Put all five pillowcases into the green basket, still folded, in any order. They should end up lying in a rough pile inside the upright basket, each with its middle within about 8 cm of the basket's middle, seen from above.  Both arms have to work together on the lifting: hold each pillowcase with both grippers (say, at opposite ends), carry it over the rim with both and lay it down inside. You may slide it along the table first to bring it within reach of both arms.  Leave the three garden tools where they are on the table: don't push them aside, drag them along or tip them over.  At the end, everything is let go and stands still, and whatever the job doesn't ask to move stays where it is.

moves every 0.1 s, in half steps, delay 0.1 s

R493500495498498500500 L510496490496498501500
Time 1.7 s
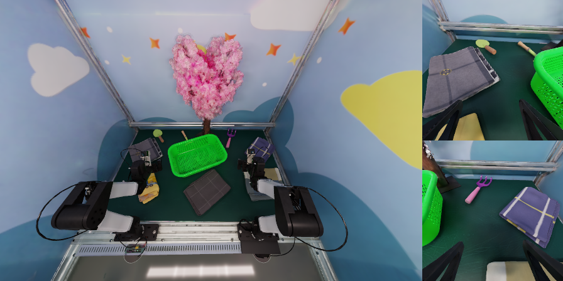C550 R562681362499550586600497503094 L405682361490546588599497512095

R486502492496494499500 L521490480492494499500
R466502480488486500491 L546476451481488497491
R448500471482478499491 L562460427475480497491
R427496459473470499486 L577458398464472492486
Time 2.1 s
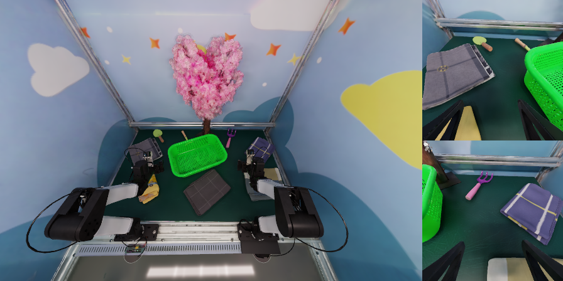C550 R559683359497556583600497506086 L414678356492551586599497511087

R416496455467464500491 L575466378452462493491
R410498452465460496487 L569490359440454493487
R411506445460460495491 L561508344434450496491
R409514440462458491486 L554524339433444498486
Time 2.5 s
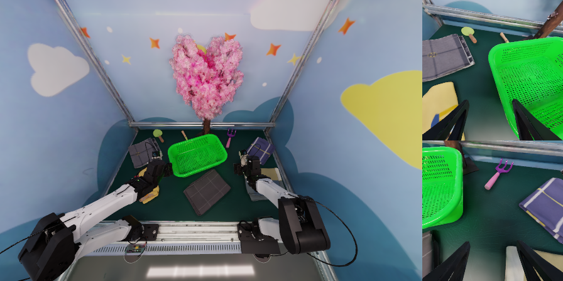C550 R548682354485566574598498522071 L434669343493564577598491517072

R413516437463460489490 L550532342433442502491
R416516440469460485495 L554540352435440502495
R418514444473460485500 L558542361439438499500
R424518453480462481500 L568554373440440495500
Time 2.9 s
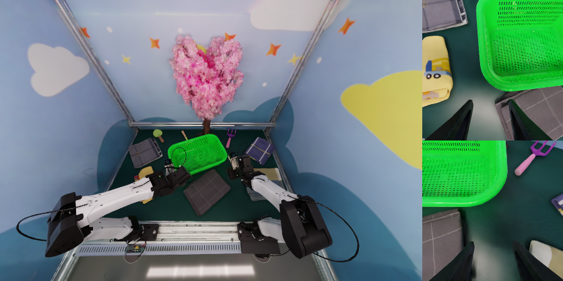C550 R534685345475578557591498542060 L452672322485585550594495535061

R429524456484464479500 L578564382439442491500
R443524466490470479500 L570570397445448490500
R453518476495474483500 L563568411453454490500
R470506489497482486500 L538552432466466494500
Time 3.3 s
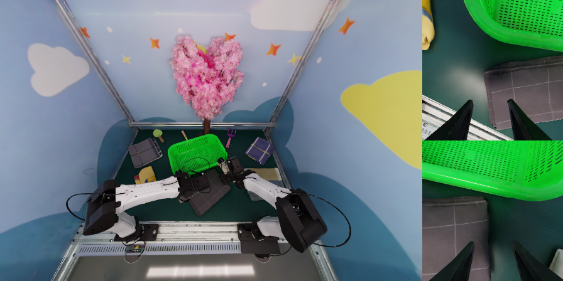C550 R522689338472585544580495560060 L468683308484596522583501556060

R477500496500488490500 L525536451477476496500
R486494503501494494500 L511516470486484499500
R493494503 L503506481490490502500
R495492505 L496502489494494503500
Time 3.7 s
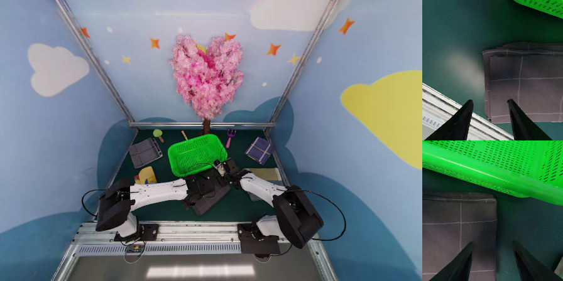C550 R519691336473587542577493564060 L473688301486599510577504564060

R495492507 L492500491495496505500
R493492507 L490500492497498507500
R493492507 L488500492497498507500
R495492505 L489500494497498507500
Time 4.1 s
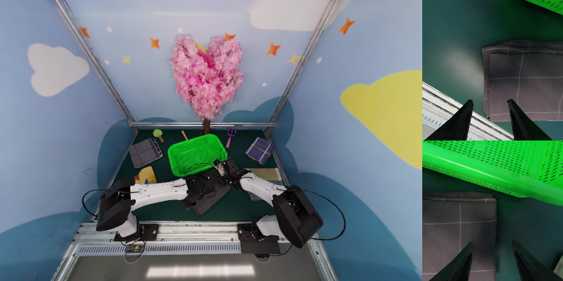C550 R519690337474587542576492564060 L474688301487599509576504565060

R496496501 L489500494497498507500
L491500496497500507500
L493500495
L495500497
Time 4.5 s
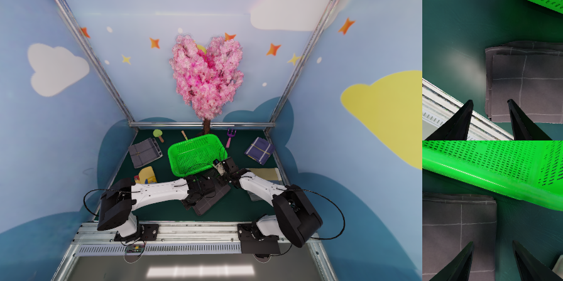C550 R519690337474587542576492565060 L473688300485599508575507566060

hold
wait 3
R502510502 L496510499
R505520503500498500500 L491522496500498500500
R504534501 L491536496
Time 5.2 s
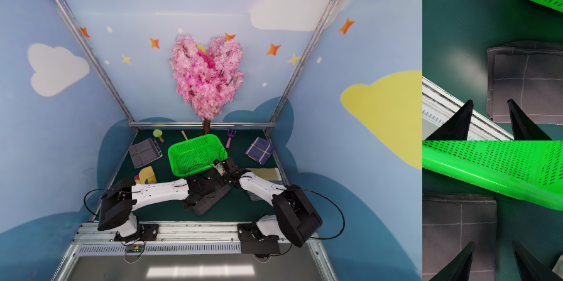C550 R519690337474587541576492565060 L472689300483598507575508566060

R504544501 L493550495
R506552499 L502552500
R506552499 L506554501
R504540501 L507544503503498493500
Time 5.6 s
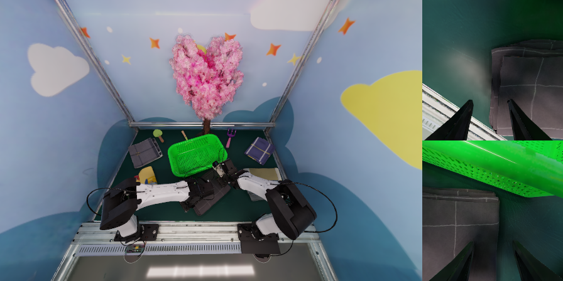C550 R519696337475588540575491566060 L470695299481598506575510566060

R504532501 L507536503503498493500
R511532492498500500460 L507526503501500496460
R514530485496500499460 L507522503501500496460
R515528483495502497460 L498520498500500500460
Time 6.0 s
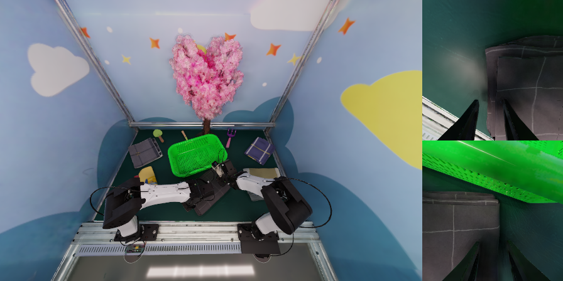C550 R517698339471586543574491566031 L472698300484598508574507567031

R517526483495502497478 L491518494498500502479
R517524483493502497490 L489518494498500502491
R519524482493502497491 L489518494498500502492
R517524481493502495491 L489516494498500502492
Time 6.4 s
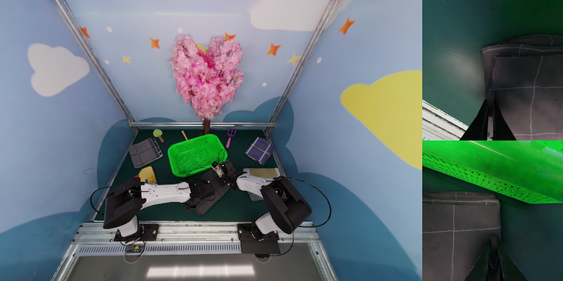C550 R517698339471585544574491566010 L473698300485599508574506567009

R518502474493506495491 L493494495498504502492
R517478468491510496491 L496472499496510503492
R528452452491518496491 L495444495496518503492
R536428442493526495491 L493418493498524502492
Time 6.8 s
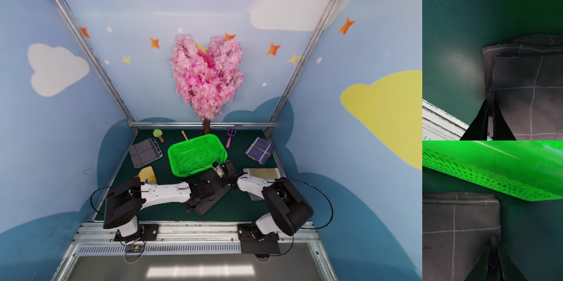C550 R518697338472585544576492564010 L473697299485599507575507565009

R534412441495526495491 L489396494502524502492
R534410443493526495491 L489382494502524502492
R527424458493520495491 L483400497503520504492
R521438472495516497491 L477424498501514506492
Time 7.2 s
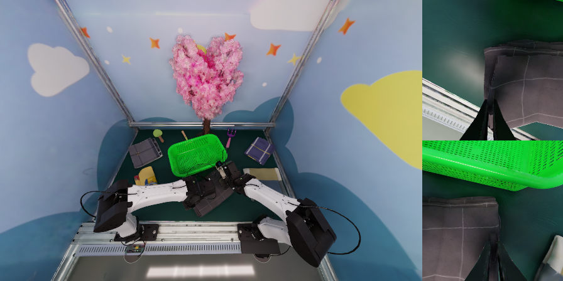C550 R522684330478586546582492556010 L475685298488599508582505557009

R515464481496510499491 L473454497501510508492
R510480488498506498491 L478468500503506506492
R506486491 L482474501505504503492
R505484495 L485474505
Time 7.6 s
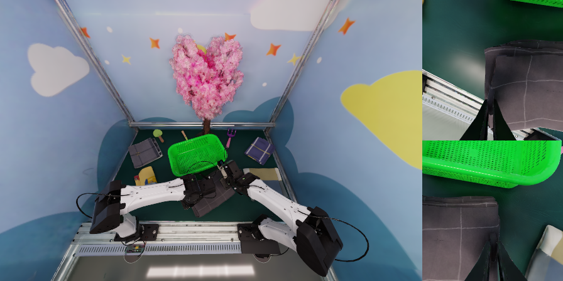C550 R523680328480587545585492552010 L474680297486599507584508553009

R503482495 L485474507
R504482497 L485474507
R502484498 L487478506
R502488500 L489484506
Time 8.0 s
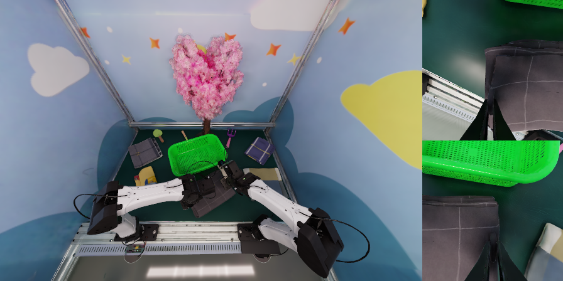C550 R524679327481587545585492551010 L473678297487599508585507552009

R500492502 L491494506
L493500505
L494502503
L494502503
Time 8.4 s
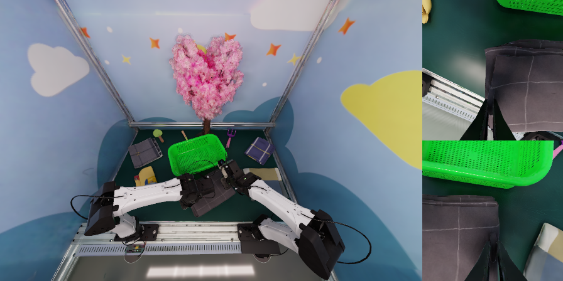C550 R524678328480587546586492551010 L473677298487599510585506552009

L496502501
L496502501
L496502501
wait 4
R502490498500500498491 L496488503
R502476498500502498491 L495476505498502500492
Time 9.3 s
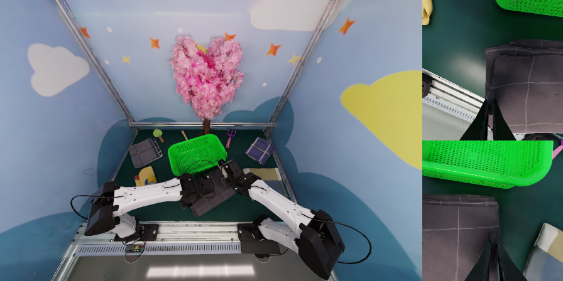C550 R524678328481587546586492551010 L473677298486599510585506552009

R499442506500506498491 L490442520498506500492
R499414516500510500491 L482414536498510500492
R487408551498512500491 L471404573500512500492
R478424577494512501491 L459410599498514500492
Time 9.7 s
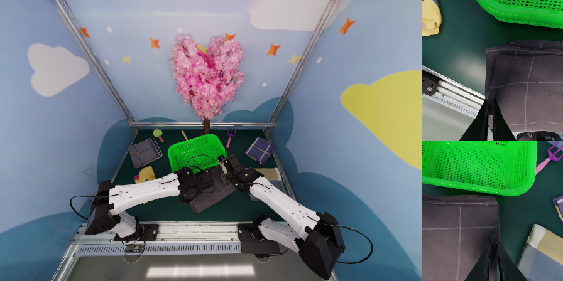C550 R523666331482585549586490549010 L472668302486598511586507551009

R467462608490512500491 L450438623498512500492
R463486621490510500491 L452464637496512501492
R463502627492508501491 L456494645496512503492
R463508631492508501491 L461508650496512503492
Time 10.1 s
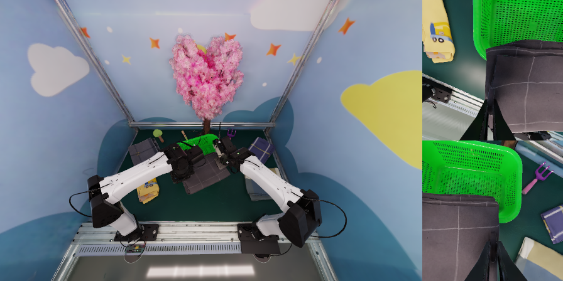C550 R514657352484586549588490547010 L462656325486598510587507548009

R465512631494510501491 L461510652500514498492
R466512633496510503491 L462508656501514496492
R473514617496510503491 L469508642503514495492
R480518601496512503491 L477512628503514495492
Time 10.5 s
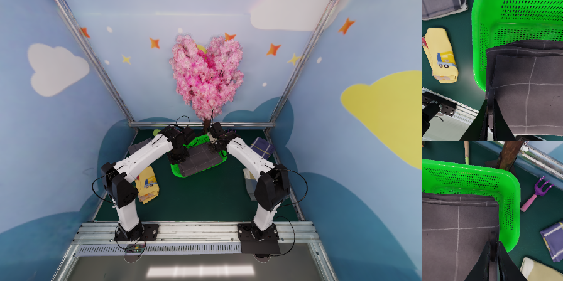C550 R507657371486586549589490545010 L454656345485598509588510546009

R488534578494510503491 L486530602503514495492
R491550563494510503491 L489546585503512495492
R499584541494508503491 L499578561505510493492
R504606530496508503491 L507602550507510493492
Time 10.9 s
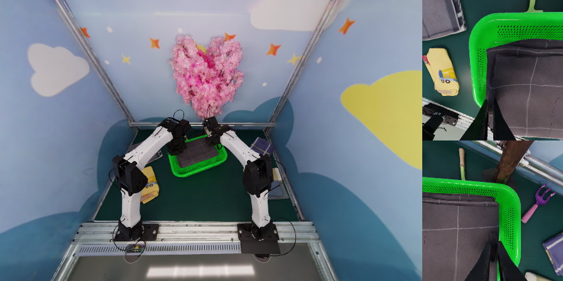C550 R503661382487587548590490543010 L450660358484598508590511543009

R508632521498506502491 L513630538507508493492
R510652522500506502491 L515634538512508490492
R511638526504506501491 L516614542514506489492
R509616529507506503491 L514594544516506489492
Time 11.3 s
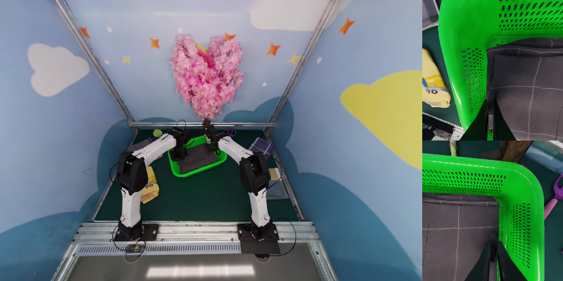C550 R503680382487589544590492542010 L449680358483598503590514541009

R510580531509506502491 L515568546516506489492
R511560528509506502491 L514564542515504491492
R513548526507506503491 L516552540515504491492
R512542522507506503491 L515542536513504492492
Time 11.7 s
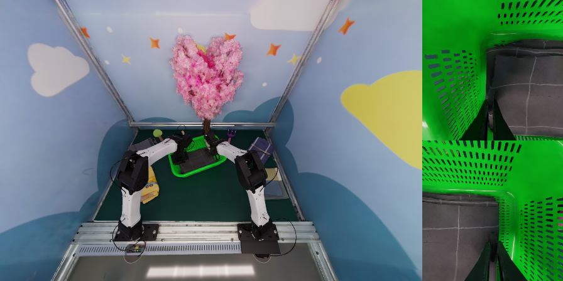C550 R503691382487588545590492542010 L449690359484599506590512541009

R512536520505506503523 L514532534511504492524
R512530518505506503523 L514524532511504492524
R511526516503506504518 L515524528509504492518
R505526515503508506500 L521522527508502488500
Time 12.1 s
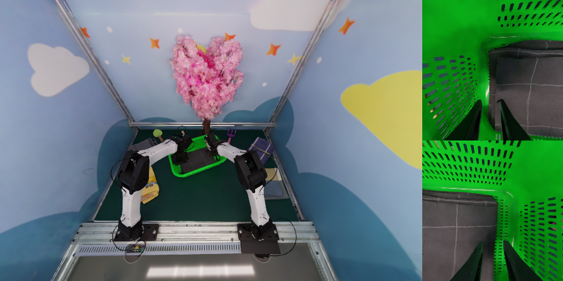C550 R504693383488588546589489543031 L448691360482598507591513540032

R502524512501508508500 L525522526508502488500
R500524512501510508500 L527522525508500486500
R500522510501510508500 L527520524508500486500
R498514509501508508500 L524514522508500486500
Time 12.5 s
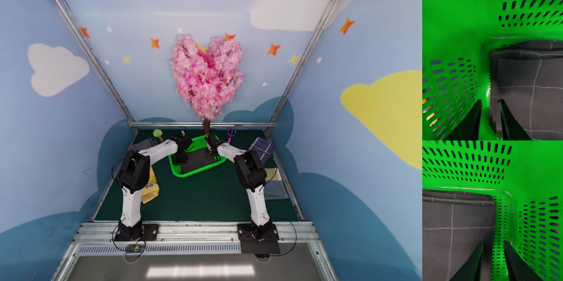C550 R505695384489588547590489543031 L447693360482598507591514539032

R497502507501506506500 L522504518508500488500
R495494507 L515500516506500491500
R496496503 L510498510503500495500
R496496503 L505498503
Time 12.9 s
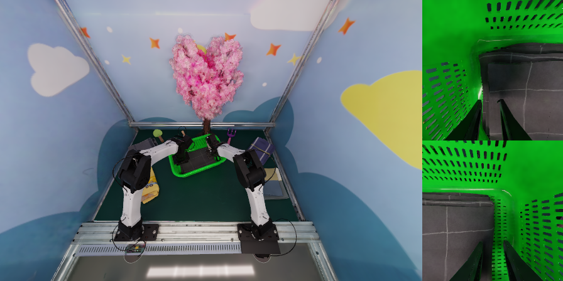C550 R505696385489587547591491540031 L450694363487599510591508540032

R496496503 L500498500
R496496503
R498496502
R498494502
R498494502
R500496500
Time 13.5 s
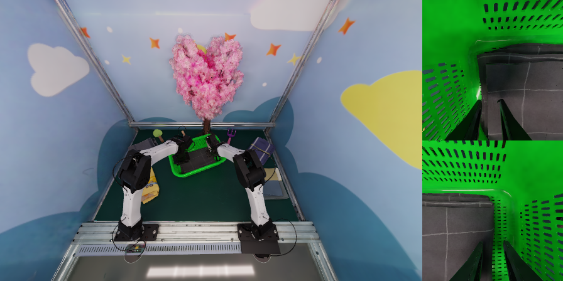C550 R505696385488587548592491539031 L450695363487599510592508540032

hold
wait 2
R501488496 L501484504
R499476496 L501470504
R492442481498502502500 L496432503504506499500
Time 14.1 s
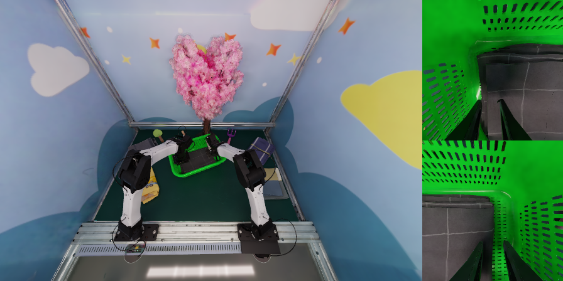C550 R505696385489587547592491539031 L451694363488599510592507540032

R484408466501506504500 L492402499504510499500
R469382431499516506500 L477380496506524497500
R451358401502524510500 L467358496511534494500
R430364377502532512500 L450368491515546491500
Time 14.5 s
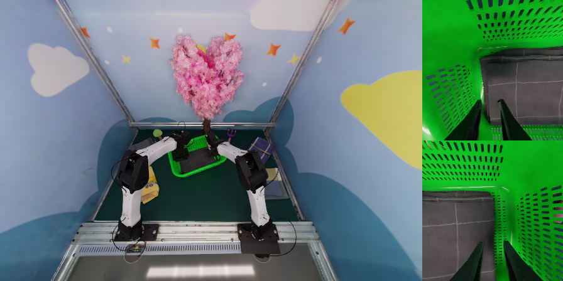C550 R504688379490589544593493536031 L449684365488599512594507534032

R430386363498540513500 L441390487515554491500
R439424357494550511500 L429428479511564492500
R447446355492556510500 L422460472507572493500
R447460357493560507500 L411484472507578493500
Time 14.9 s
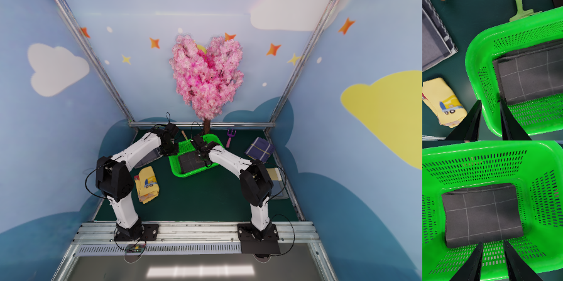C550 R488673358490589544597499523031 L438669363496598519599502513032

R443464360498562509500 L406492475510582490500
R443472368500564510512 L397502472512588490512
R444492376499566508512 L393510471514590487512
R449520389496564503515 L392524467514592489515
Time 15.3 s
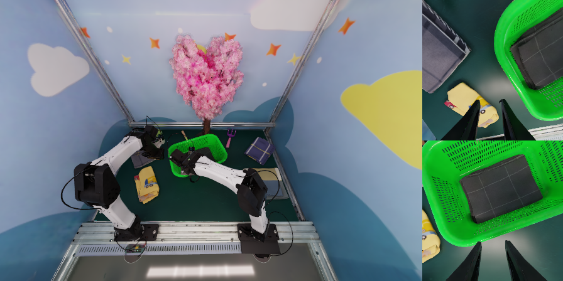C550 R473668335494590543600506501040 L418672358505599516598498481040

R455542399496562499509 L392532465515592491509
R460558408495558497513 L396542464515590493513
R464562415498554498509 L398550466513586494508
R471564430500548498505 L415560471511578494500
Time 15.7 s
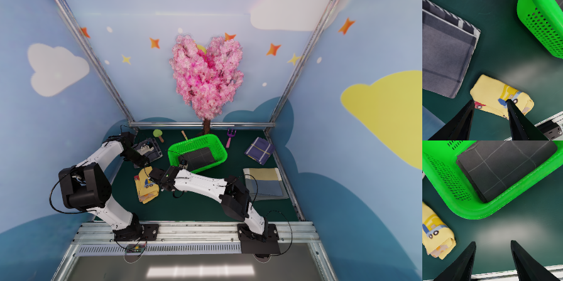C550 R460675318501592539597509476057 L395678352514598513585495448058

R479568441502540498500 L432568474507568495500
R493554461504530497500 L464550482507554493500
R501540473506522497500 L486532492509540492500
R506516489506514497500 L506514499509526492500
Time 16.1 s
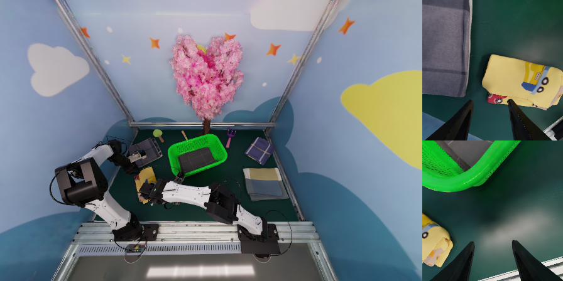C550 R454686308506593536591509460059 L381688347517598509569494428060

R507506497506508497500 L514504501509516492500
R510502498505504495500 L516502501507510493500
R508502499505502495500 L518502499505506493500
R510502498505502495500 L518502499503504493500
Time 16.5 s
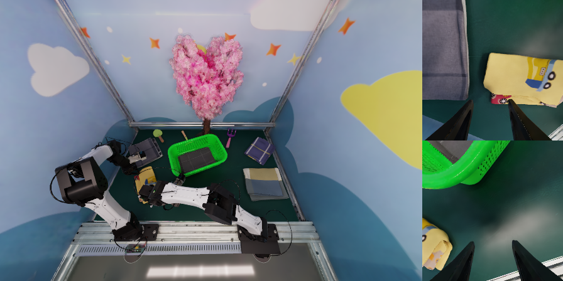C550 R454687307507593536589511456059 L381689348518598510563496422060

R510502498505500493500 L518502499502502491500
R508502499505500493500 L514498499503502493500
R508502499505500493500 L510496500
R508500499503500495500 L506496501
